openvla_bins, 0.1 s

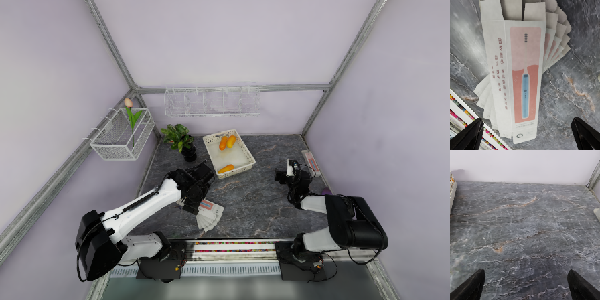R 348 119 819, 0 -45 90, 100 -2 -1, 90. L -119 239 665, 6 55 83, 38 -79 49, 90. Camera 791, 0 -64 -77

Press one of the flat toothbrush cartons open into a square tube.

128 128 128 128 128 128 255 128 128 128 128 128 129 255
